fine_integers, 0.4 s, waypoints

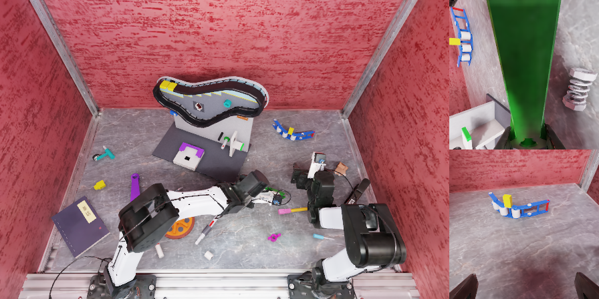R 388 -318 99, 93 -8 -35, -9 -100 -1, 91. L 319 -110 82, 61 -37 -70, -70 17 -69, 30. Camera -132 21 962, 57 -3 -82, -1 -100 3
38790,-31816,9910,25435,-1269,17593,9120,31861,-11049,8208,-15450,21504,-10172,2977

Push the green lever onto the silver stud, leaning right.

38792,-31816,9918,25433,-1271,17597,9120,36660,-9988,12202,-18297,17745,-14562,0
